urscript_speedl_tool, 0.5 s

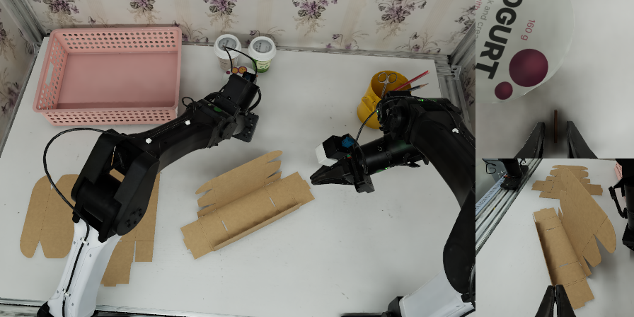R 156 690 296, -82 56 -14, -15 2 99, 0. L 12 828 509, 22 83 52, 92 0 -39, 20. Camera 842, 0 90 44, 100 0 0

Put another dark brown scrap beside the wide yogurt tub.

speedl(in_tool([0.000, 0.001, 0.000, 0.00, 0.00, -0.01]), a=5) # right
rq_move(255) # right
speedl(in_tool([0.007, -0.013, -0.065, 0.00, -0.01, 0.02]), a=5) # left
rq_move(115) # left
